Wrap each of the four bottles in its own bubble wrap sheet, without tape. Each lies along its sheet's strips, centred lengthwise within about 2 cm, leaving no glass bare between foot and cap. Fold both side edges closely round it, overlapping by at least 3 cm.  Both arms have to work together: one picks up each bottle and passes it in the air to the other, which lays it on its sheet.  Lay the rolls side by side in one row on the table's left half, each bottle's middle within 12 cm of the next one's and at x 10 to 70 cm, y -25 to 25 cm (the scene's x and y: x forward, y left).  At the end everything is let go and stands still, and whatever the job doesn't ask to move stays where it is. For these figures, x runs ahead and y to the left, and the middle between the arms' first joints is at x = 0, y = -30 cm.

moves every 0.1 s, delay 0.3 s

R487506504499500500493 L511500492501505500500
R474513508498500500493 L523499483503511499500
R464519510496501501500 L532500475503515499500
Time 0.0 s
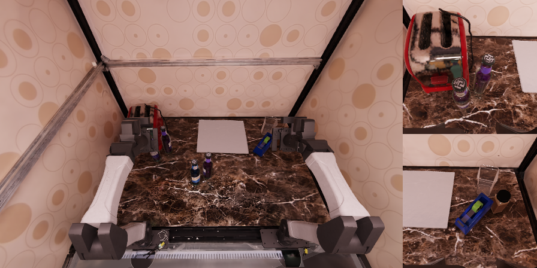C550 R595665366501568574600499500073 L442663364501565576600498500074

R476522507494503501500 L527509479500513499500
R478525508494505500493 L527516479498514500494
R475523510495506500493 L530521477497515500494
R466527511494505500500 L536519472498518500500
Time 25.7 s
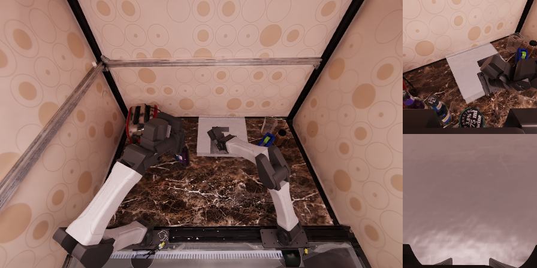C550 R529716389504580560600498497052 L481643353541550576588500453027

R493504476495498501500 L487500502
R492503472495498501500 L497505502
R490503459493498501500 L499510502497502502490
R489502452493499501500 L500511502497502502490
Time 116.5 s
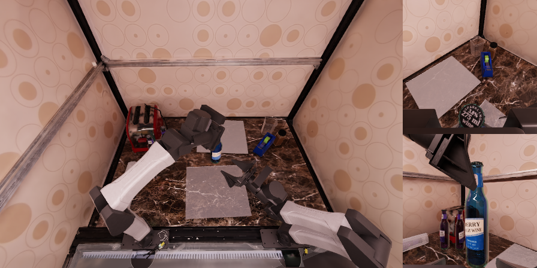C550 R530666340429476566568500573072 L518640354560552561571501430027

R480491520
R479487521
R478476521503501504500
R479475520503501504500
R479478520502500503500
R485480515502500503500
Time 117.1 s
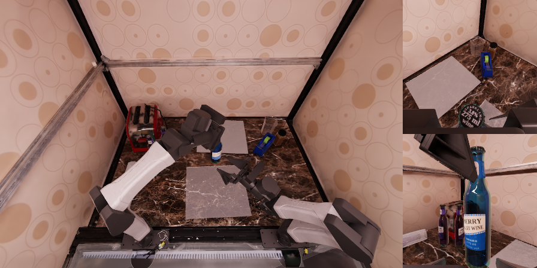C550 R526668344429480567568500573072 L518640354560552561571501430027

R486481512502500503500
R487483511502500503500
R487484511502500503500
R490484508502500503500
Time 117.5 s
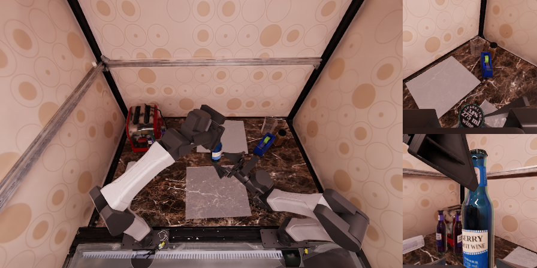C550 R521665350429479567568500573072 L518640354560552561571501430027

R490483507502500503500
R490482508502500503500
R489483509502500503500
R489485508
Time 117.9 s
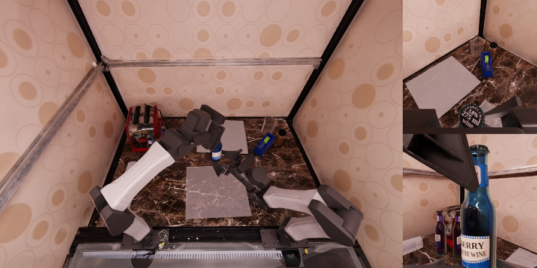C550 R518665352429479567568500573072 L518640354560552561571501430027

R491486506501500502477
R493486504501500502477
R493485502502499503489
R491484500502498503500 L501499501
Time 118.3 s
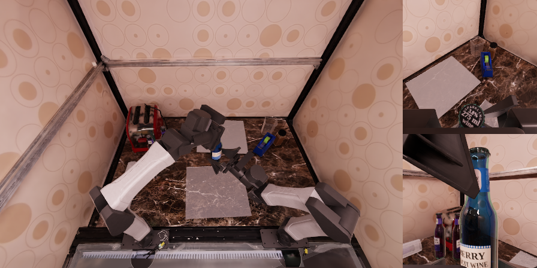C550 R517664354429479567569500572067 L518640354560552561571501430027

R491484500502498503500 L501498501
R491484499502498503500
R492486498502498503500
R493491497501498502476
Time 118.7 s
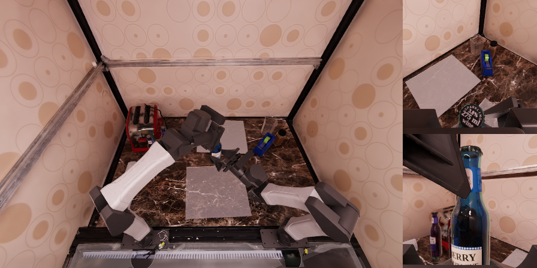C550 R517664356431480569571500571049 L518640354559553561571501430027

R494495496501497501475
R495496496501497501479
R495496496501497501480
R495496496501497501480
